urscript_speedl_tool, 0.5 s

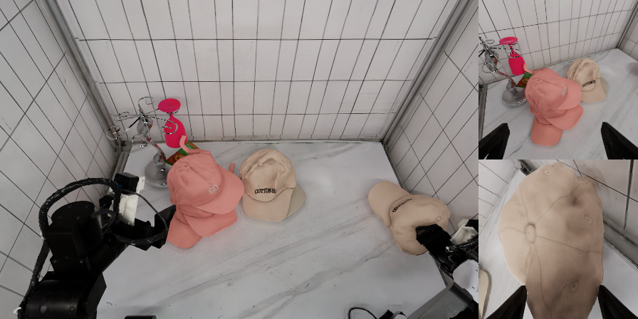R 551 784 345, 10 69 72, 67 49 -56, 72. L -188 520 310, 34 38 86, 93 0 -37, 91. Camera 903, 0 77 64, 100 0 0

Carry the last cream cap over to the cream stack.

speedl(in_tool([0.000, 0.000, -0.001, -0.01, 0.01, -0.01]), a=5) # right
rq_move(83) # right
speedl(in_tool([0.000, 0.000, 0.000, 0.00, 0.00, 0.00]), a=5) # left
rq_move(4) # left
